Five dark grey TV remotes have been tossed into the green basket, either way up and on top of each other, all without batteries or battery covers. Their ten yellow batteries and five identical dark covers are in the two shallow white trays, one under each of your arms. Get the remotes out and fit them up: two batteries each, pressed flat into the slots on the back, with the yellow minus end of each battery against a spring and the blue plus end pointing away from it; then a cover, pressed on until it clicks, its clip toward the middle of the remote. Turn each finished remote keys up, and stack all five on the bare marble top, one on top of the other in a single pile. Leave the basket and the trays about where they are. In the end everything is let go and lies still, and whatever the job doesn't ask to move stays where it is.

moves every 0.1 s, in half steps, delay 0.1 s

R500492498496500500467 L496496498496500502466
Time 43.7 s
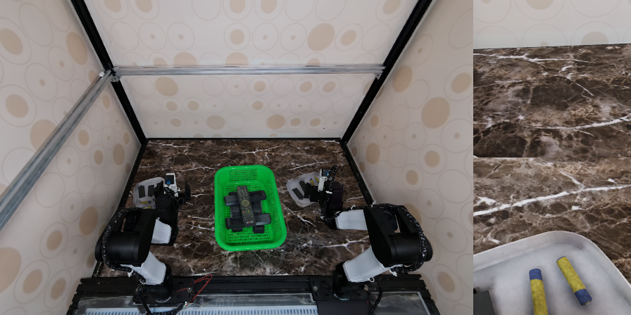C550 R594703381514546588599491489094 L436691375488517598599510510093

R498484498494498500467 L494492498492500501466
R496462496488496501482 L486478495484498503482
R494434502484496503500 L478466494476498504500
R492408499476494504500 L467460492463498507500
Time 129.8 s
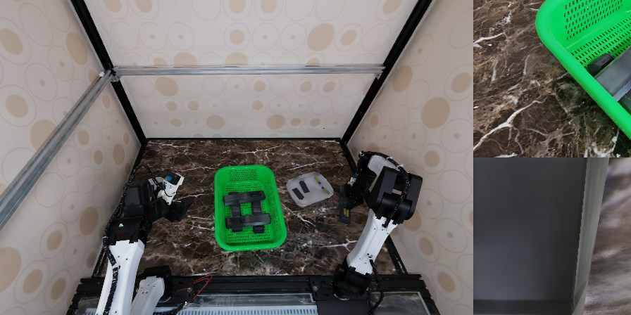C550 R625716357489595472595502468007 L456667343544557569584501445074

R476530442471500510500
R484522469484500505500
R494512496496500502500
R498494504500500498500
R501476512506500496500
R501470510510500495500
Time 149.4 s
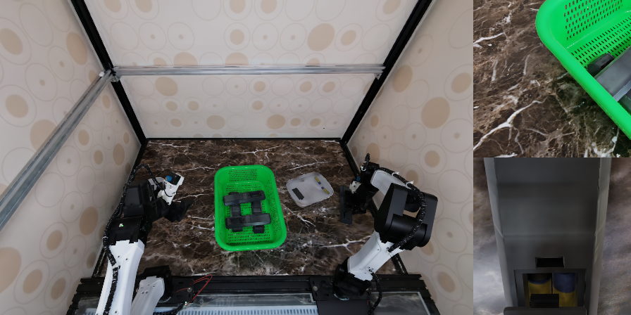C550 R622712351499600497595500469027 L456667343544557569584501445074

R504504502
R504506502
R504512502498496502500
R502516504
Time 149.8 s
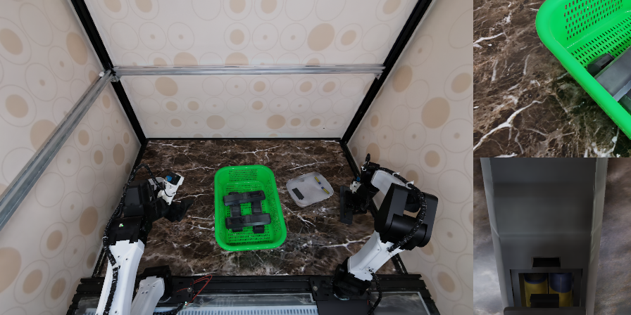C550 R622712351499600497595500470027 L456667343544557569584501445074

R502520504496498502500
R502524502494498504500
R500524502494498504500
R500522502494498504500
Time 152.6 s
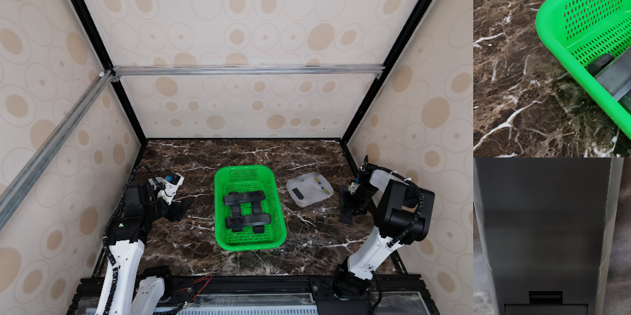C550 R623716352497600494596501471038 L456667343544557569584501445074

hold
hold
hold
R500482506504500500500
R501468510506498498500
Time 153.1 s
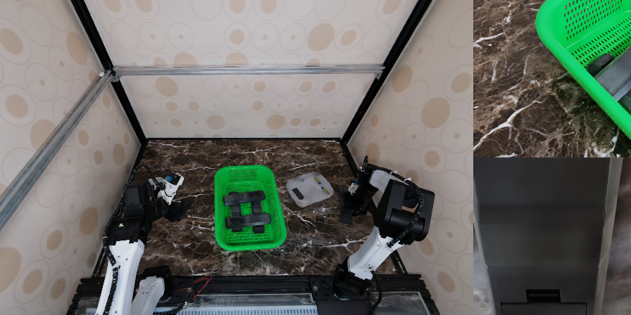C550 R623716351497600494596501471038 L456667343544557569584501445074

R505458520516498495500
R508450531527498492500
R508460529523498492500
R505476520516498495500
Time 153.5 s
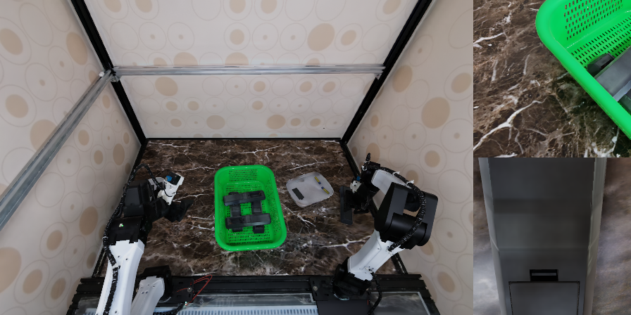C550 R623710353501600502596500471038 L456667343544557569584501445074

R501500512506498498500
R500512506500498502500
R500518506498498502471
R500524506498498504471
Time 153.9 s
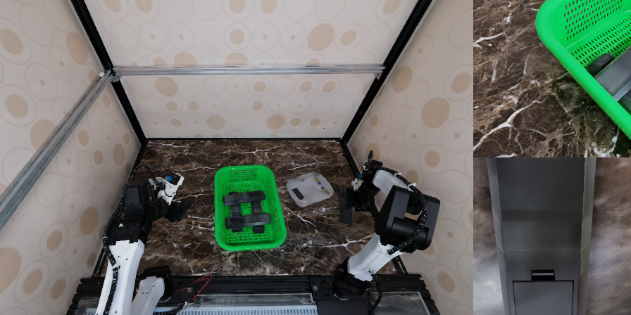C550 R624710354502600503596500471023 L456667343544557569584501445074

R500530506496498504486
R500534506494498504500
R500532504494498504500
R498528504496498504500
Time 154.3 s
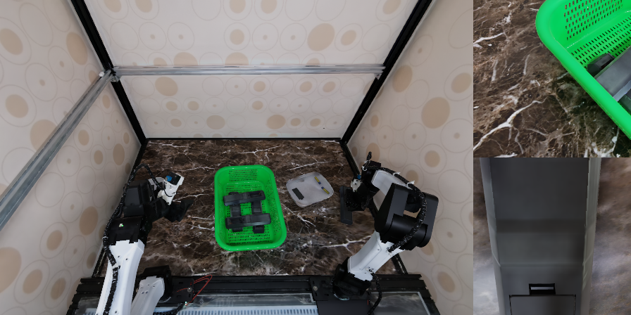C550 R624713354501600501596500471007 L456667343544557569584501445074

R498522506
R498518506
R496524500494498504500
R494530494490498505500
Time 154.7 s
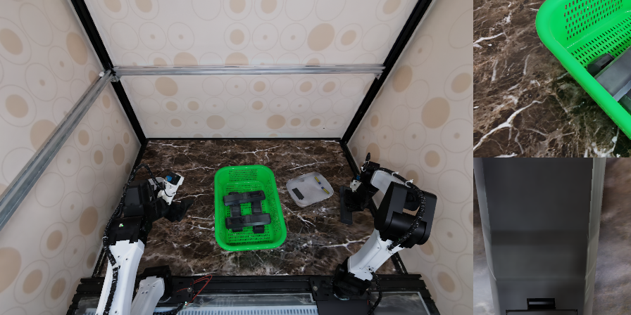C550 R624714355500600501596500471007 L456667343544557569584501445074

R493534489489498507500
R494526494492498505500
R493528491492498505500
R491534487489498507500
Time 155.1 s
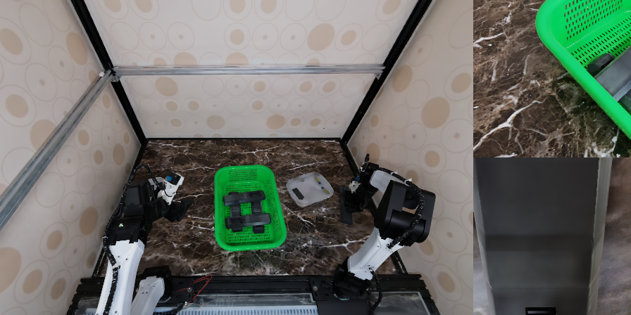C550 R624716354500600499596500471007 L456667343544557569584501445074

R491538485487498507500
R489542481485498509500
R489542481485498509500
R489542483485498507500
R489542483485498507500
R489542483485498507500
R489542483485498509500
R489542483485498509500
R489542483485498509500
R489542483485498507500
R489542483485498507500
R491526487489498507500
R495508492494498506500
R496494496496498504500
R500478500500498502500
R500464500
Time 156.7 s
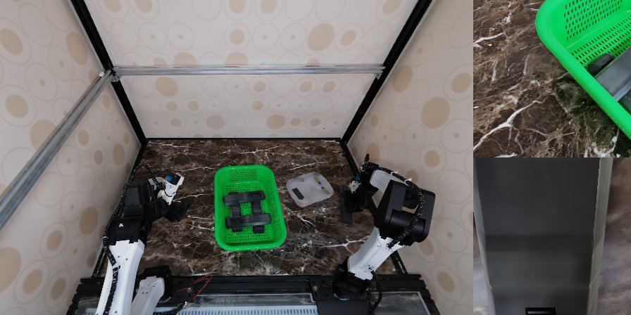C550 R624716354499600498596500471007 L456667343544557569584501445074

R500452500
R503456510504498500540
R505466514506498498540
R505480520508498497540
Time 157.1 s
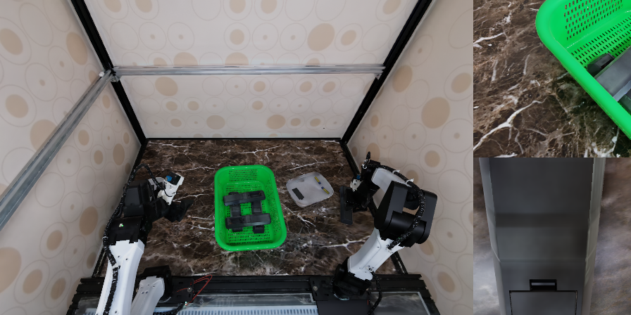C550 R624712354499600498596500472046 L456667343544557569584501445074

R506488527512500497531
R506488531514500495521
R508488531514500495506
R506500527512500497500
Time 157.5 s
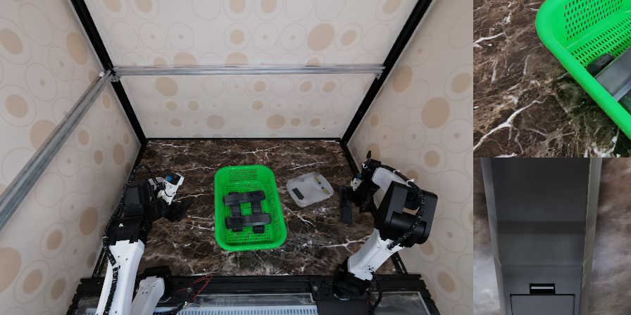C550 R624712355500600500596500472076 L456667343544557569584501445074

R505510518508500499500
R503524514
R499534510502500500500
R499538510500500502500
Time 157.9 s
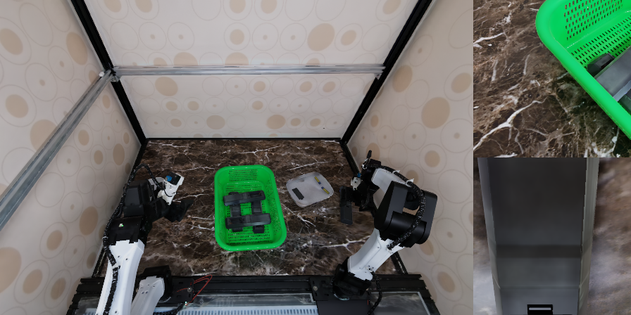C550 R625713357501600503596500472076 L456667343544557569584501445074

R499538510
R499536508496500504500
R500532506
R500530506
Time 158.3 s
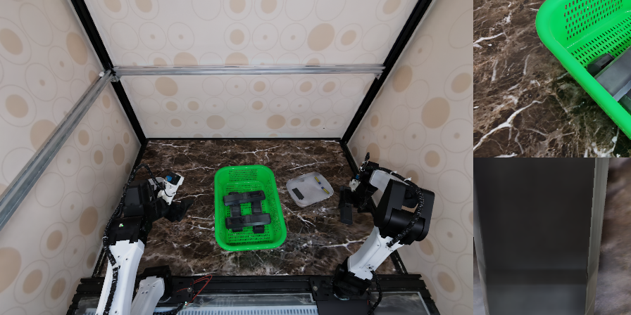C550 R625717357501600501596500472076 L456667343544557569584501445074

R499528508498500502500
R500524506
R498524504496500504500
R498524502
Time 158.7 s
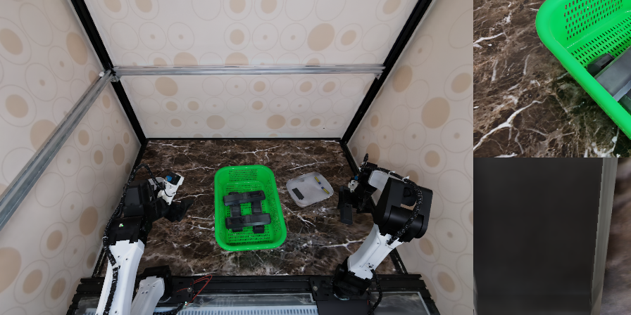C550 R625719357501600501596500472076 L456667343544557569584501445074

R498520502
R498516504
R498514504
R498512504
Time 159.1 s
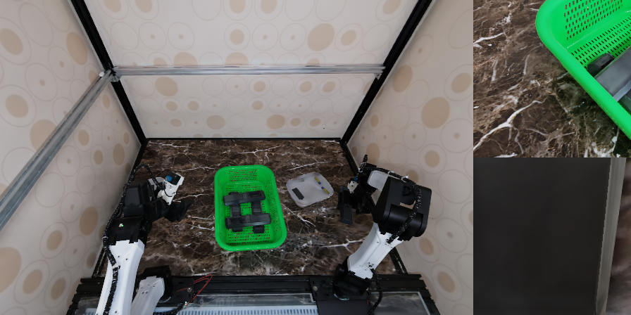C550 R625720357500600500596500472076 L456667343544557569584501445074

R498512504
R498512504
R498510504
R498506504
R500502506
R500502504
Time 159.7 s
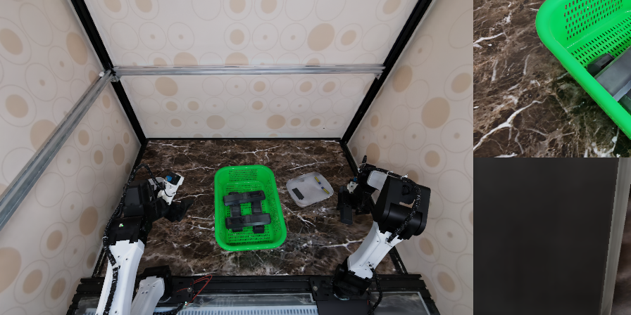C550 R625721357500600499596500472076 L456667343544557569584501445074

R500502502
R498504500
R498502500500500500460
R498504500500500500460
R498502500500500500460
R500504498500500500460
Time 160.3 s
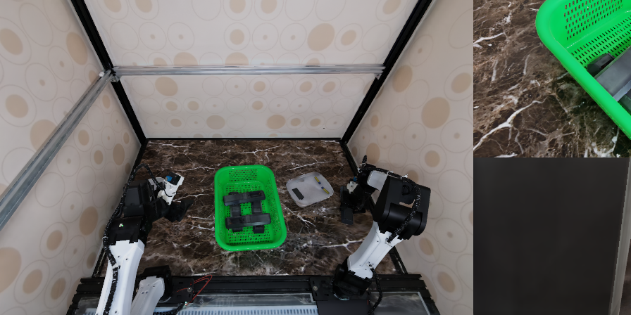C550 R625721357499600500596501472047 L456667343544557569584501445074

R500504498500500500460
R500504498500500500460
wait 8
R500490498
R500478498
R500470498
R500460500
R496432502504500500490
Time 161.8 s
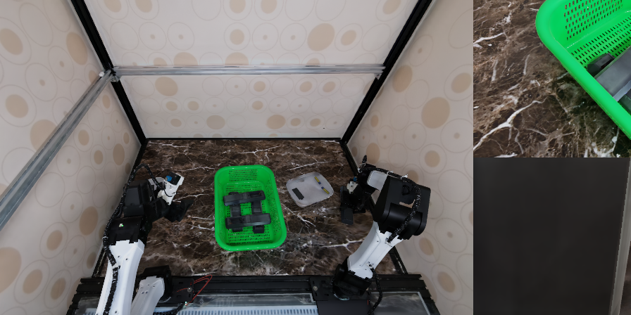C550 R625721357499600499596501472047 L456667343544557569584501445074

R490404503508500499490
R485380507520502499490
R477368508528504498490
R471376506530506502490
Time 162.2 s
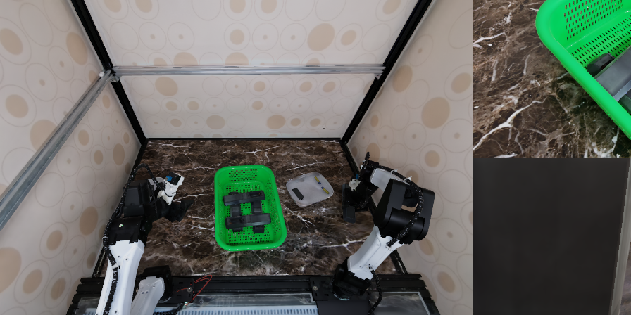C550 R624711357500600504596501471047 L456667343544557569584501445074

R464384503532506506490
R458390501533508510490
R454392501533508510490
R444396498537508515490 L504500500500500496500
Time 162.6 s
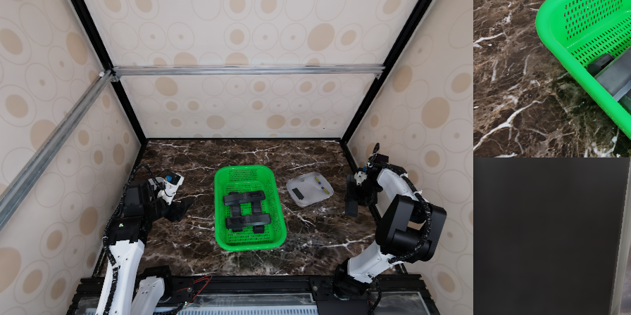C550 R620696357499598519595507468047 L456667343544557569584501445074

R434404493539508519490 L506500500500500494500
R438424491533508520490 L508500501499498492500
R426436493532506522490 L518500503497498482500
R416444496534506527490 L526500504496496472500
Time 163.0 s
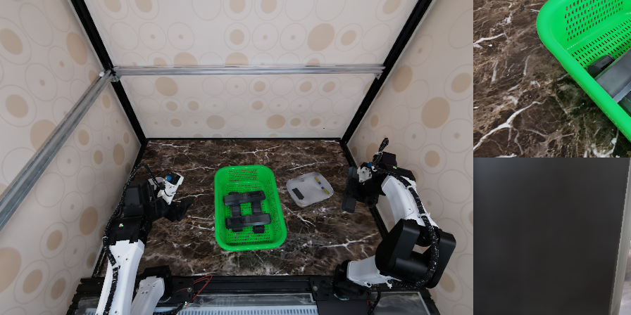C550 R612685356494594534593518466047 L456667344544556570585499447074

R426454499530504522490 L524500504496496474500
R425450505534504525490 L532494504495496466500
R421450510536504525490 L536488505495496460500
R427456511534502523490 L536490505495496462500
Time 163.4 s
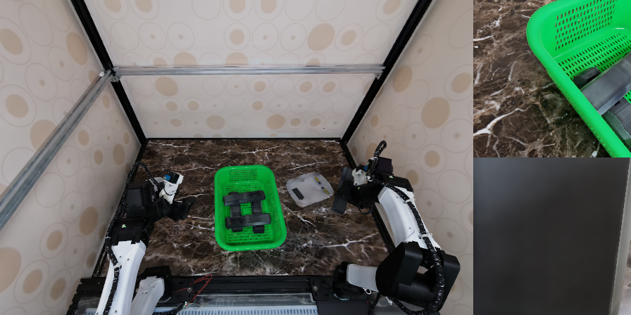C550 R600683353485589542589530467047 L459667344550552569585486450074

R421452510534502527490 L538490505493498459500
R419448512536502529490 L540484507493498455500
R429450513534502527490 L534486506493498459500
R423448510534500531490 L536486505491500457500
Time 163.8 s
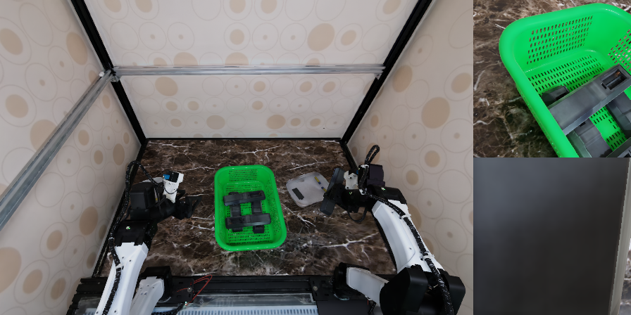C550 R588682351475583550585543471047 L464667345557545568582468453074

R419444512536500533490 L540482505491500455500
R427448513532498530490 L536484505493502461500
R423444510532498534490 L538484505489504459500
R421438512533498537490 L538482507487504457500
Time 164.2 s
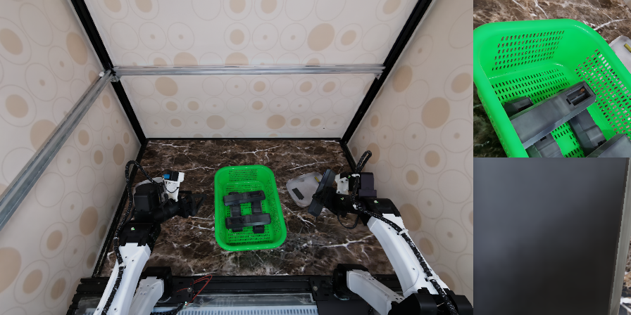C550 R578681350466575557579555475047 L469666345565537567575451455074

R427442511532496534490 L536486505489504463500
R421438510531494538490 L538486505487506461500
R417434512531494540490 L538486505483508459500
R423436510529494536490 L532486504487506465500
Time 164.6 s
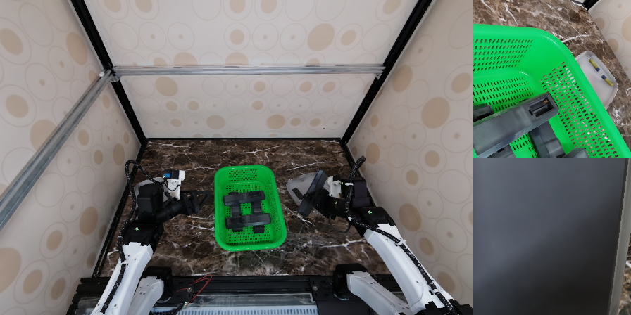C550 R566680348454566560571568480047 L474664346572529563563435458074

R421430510529492540490 L534486504483508465500
R419424512529492544490 L538484503483510463500
R427426511527492540490 L534484500484510467500
R419424506527490544490 L536486501483512465500
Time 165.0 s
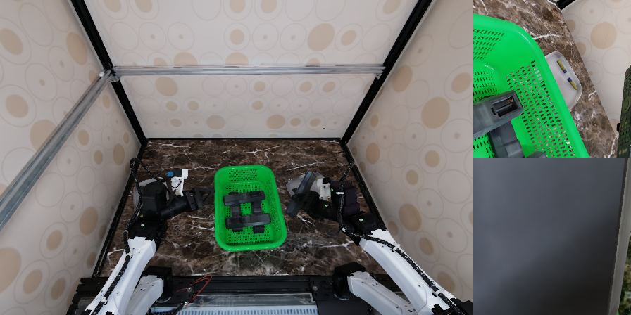C550 R554679347442556559561578485047 L479664347578524558550421465074

R415418506527488546490 L538482501481514464500
R423422506527488542490 L534484500484512469500
R421420506525488546490 L534484500480514468500
R415416506523486548490 L536482499478516466500
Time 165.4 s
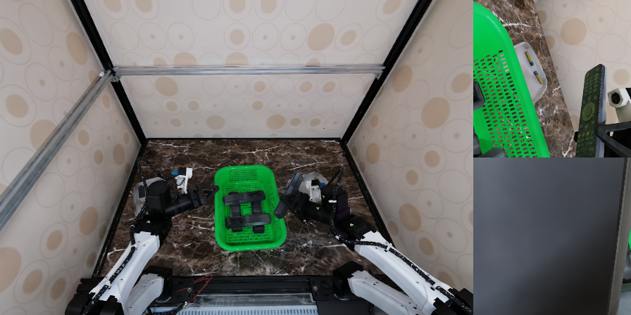C550 R543677346431545557549587490047 L484663348584517552536411471074

R423418504523486544490 L532486498482516471500
R420412502521484548490 L534486497480518470500
R418408500520482552490 L536482497478518470500
R426410499521482548490 L532484496480516474500
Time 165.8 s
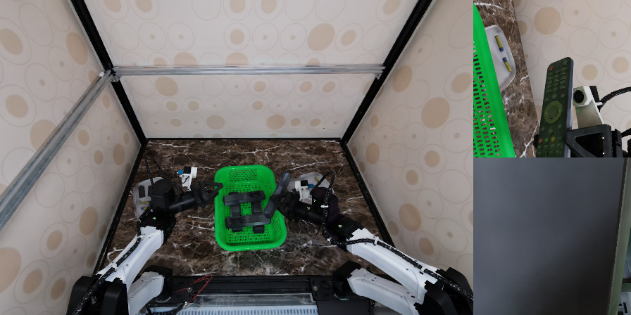C550 R532676345421534551536593492047 L489663349589511544521404481074

R422404494520478550490 L534484497478518474500
R418394492520476552490 L536480499478520474500
R428398491521478548490 L532482498482518479500
R432392491519476545490 L540480501485516481500
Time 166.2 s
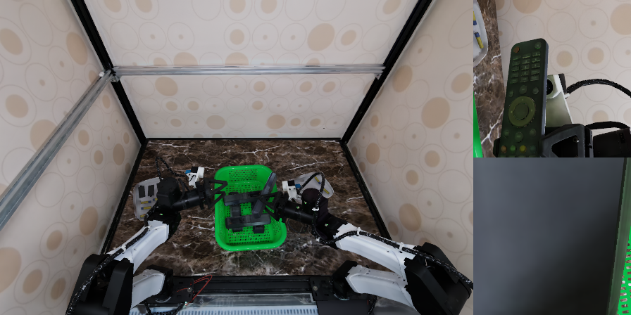C550 R520675344413524543523597492047 L494664349593506535509401494074

R436380491519476547490 L548470504489514483500
R440380492519478545490 L561470513493510485500
R450382492521482542490 L567470521499506490500
R468390496524488534490 L562474527503500492500
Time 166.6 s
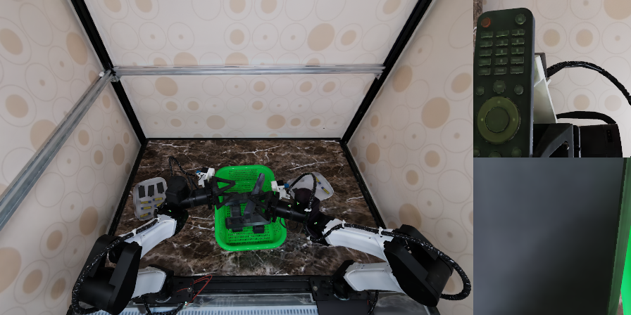C550 R512672343407514535511599491047 L503662348596503526503400501074

R482400499524492528490 L554476530504494494500
R488408499522494524490 L544480529504492494500
R490416499520494522490 L526482524504492494500
R490420499521496520490 L522484524504492496500
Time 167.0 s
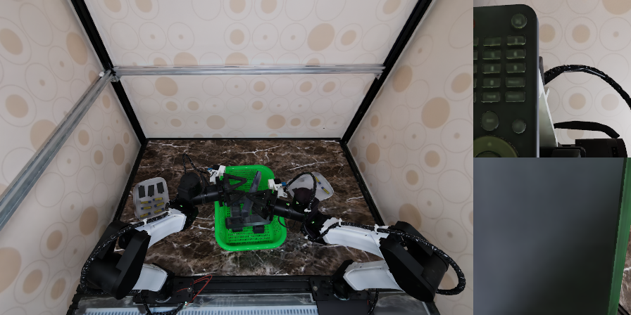C550 R511669342406510533507599492047 L511662350597502525502400502074

R490422499521496518490 L520484522504492496500
R492430499519498515490 L525484520506494496500
R496450498515498511490 L523486518504496496500
R500472494510498507490 L521488518504496496500
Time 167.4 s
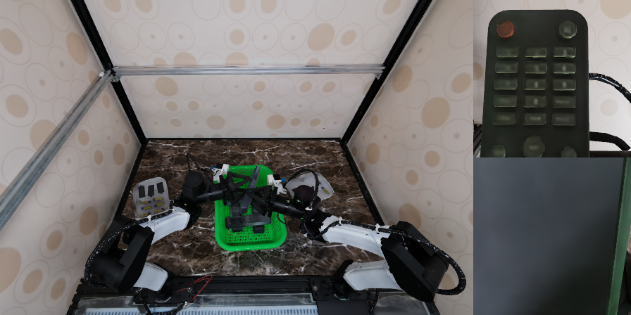C550 R510661343405501532501600499047 L514661352596502526502400501074

R502484496506500504490 L519486517504496496500
R502492498 L521486516504496496500
L517486515504496496500
R502504500 L511486513504496496500
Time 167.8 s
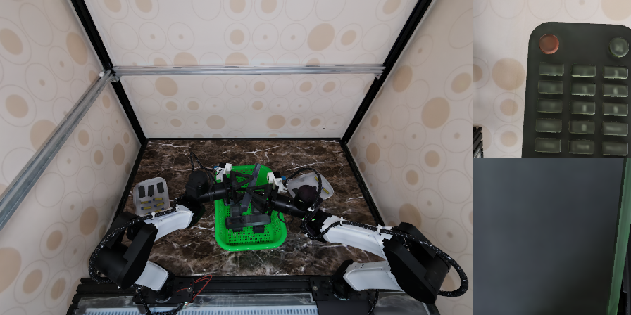C550 R510658343405498532499600502047 L516661353596502526501400501074

R500506500 L505486512504496496500
R500506500 L505486510504496496500
R502508500 L505486510504496496500
R502506502 L505486510504496496500
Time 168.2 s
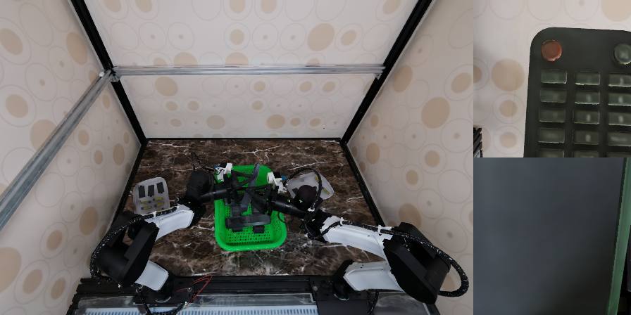C550 R510658342405498532498600502047 L517661353596501527501400501074

R502506502 L503488508
R502506500 L502492504
R502506500
R502506500
